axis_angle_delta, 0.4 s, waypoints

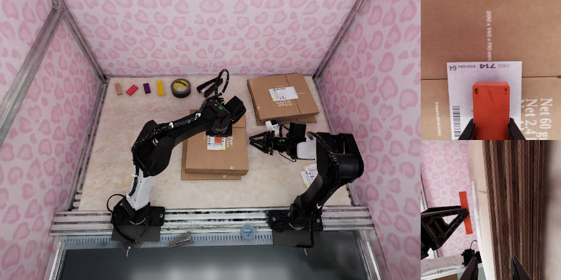R 313 -148 75, 24 93 -26, -8 -25 -97, 31. L 337 2 101, 33 0 -95, -1 -100 0, 29. Camera -158 34 941, 48 0 -88, 3 -100 1

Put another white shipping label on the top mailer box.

right position: -0.1 0.1 0.1; rotation: 0.86 -0.03 0.50 0.6; gripper: 3.0
left position: 3.0 10.7 1.2; rotation: 0.58 0.14 -0.80 1.4; gripper: 1.2
